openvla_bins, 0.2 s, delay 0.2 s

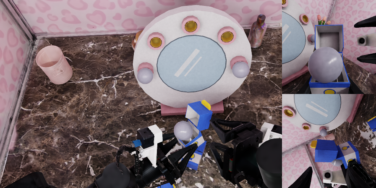R 157 86 623, -49 -40 78, 10 86 51, 61. L 105 111 696, 81 -58 11, 46 51 -73, 46. Camera 856, -13 -47 -87

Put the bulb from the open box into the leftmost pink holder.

125 133 128 123 132 120 184 127 127 127 124 122 132 123
